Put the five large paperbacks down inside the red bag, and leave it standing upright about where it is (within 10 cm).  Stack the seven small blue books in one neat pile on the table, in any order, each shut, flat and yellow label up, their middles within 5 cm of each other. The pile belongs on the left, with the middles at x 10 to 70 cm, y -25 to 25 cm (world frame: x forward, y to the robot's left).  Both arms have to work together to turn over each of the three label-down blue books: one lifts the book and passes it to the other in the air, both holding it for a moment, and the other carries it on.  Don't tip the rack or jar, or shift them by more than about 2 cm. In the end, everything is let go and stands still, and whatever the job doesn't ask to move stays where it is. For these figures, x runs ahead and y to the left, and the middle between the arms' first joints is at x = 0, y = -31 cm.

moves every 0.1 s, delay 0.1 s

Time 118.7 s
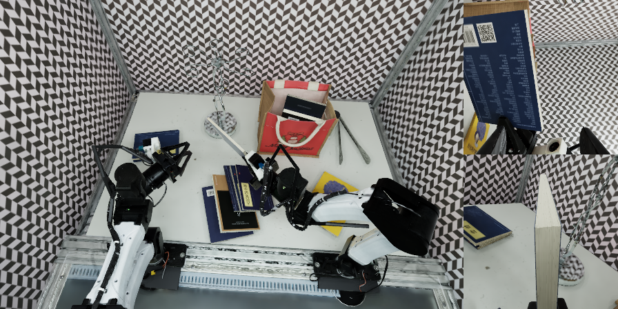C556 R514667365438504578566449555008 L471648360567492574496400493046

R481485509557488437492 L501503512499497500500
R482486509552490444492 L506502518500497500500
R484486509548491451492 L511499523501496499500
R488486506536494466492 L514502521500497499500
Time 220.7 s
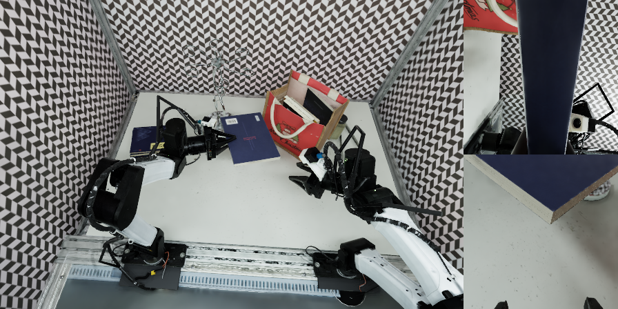C556 R551667348426540554550478584047 L506659376597503525500401512014

R480464502579470482500 L501474495511504496490
R480464500581474482500 L500475495511504496490
R481462498583477483500 L500475495511503496490
R481464498579482485500 L500477496510503496490
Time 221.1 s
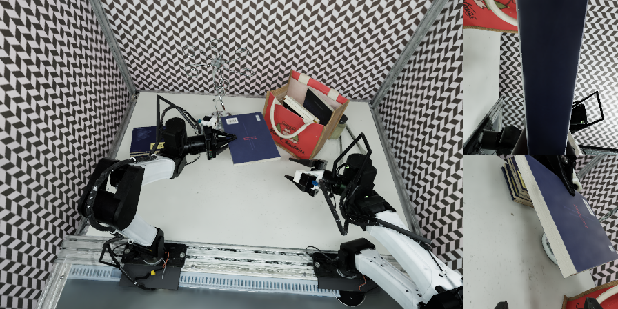C556 R545660351415516550519420557047 L507657376597501524499400510014

R481466499573486487500 L499481497508502497490
R479469506558492491500 L499486498506501498490
R480472512544497494500 L499491499504500499490
R483481512527500498500 L499497500
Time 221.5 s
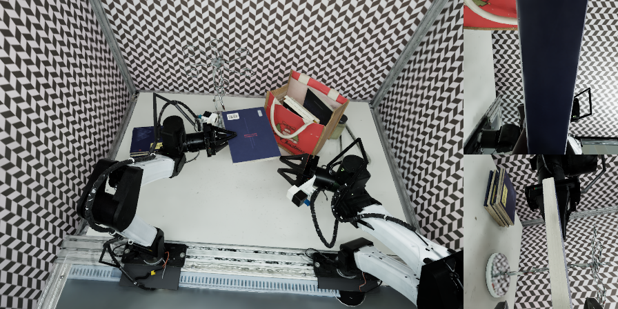C556 R537657352408503540502401512047 L507652375598497521496400502014

R487484511515502500500
R494481510511504502500 L500503501
R498482509508505502500 L500503501
R502482508507505502500 L500503501
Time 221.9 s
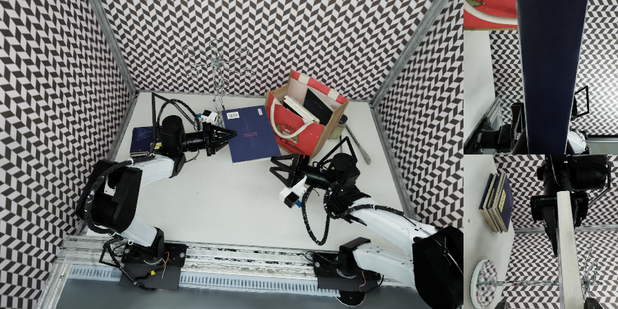C556 R533656353407502538500400505047 L506652375598497521496400502014

R502483508507505502500 L500503501
R502484507507505502500 L500503501
R502485507506505502500 L500503501
R502486506505504502500 L500503501
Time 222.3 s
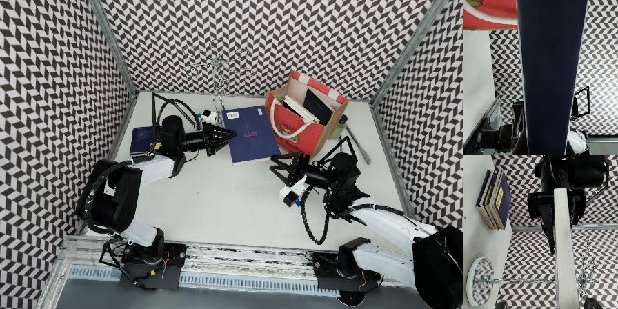C556 R533655354408501540500400503047 L506652375598497521496400502014

R501489504504502502500 L500503501
R501493502503501501500 L500502500
R500498500 L500502500
hold
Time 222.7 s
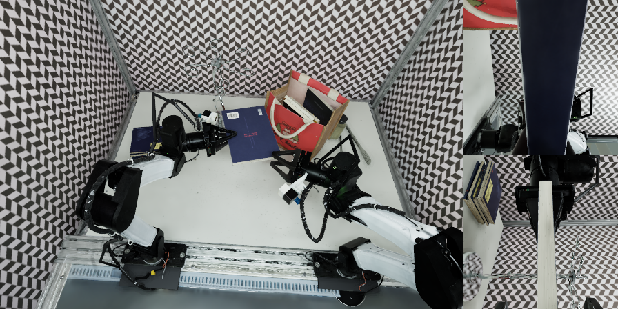C556 R534652355409498541502400499047 L506652375598497521497400502014

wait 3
R498499502500501500500
R497498504500502501500
R490498507
R485499511500503501500
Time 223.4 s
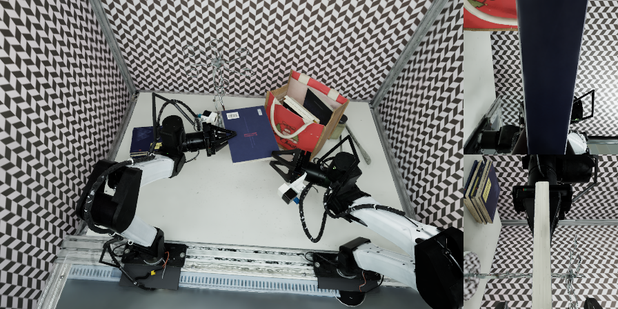C556 R533651355409497542502400498047 L506652375598497522497400502014

R481501512499503500487
R481501512499503500487
R486501509500502500470
R491502507500501500476
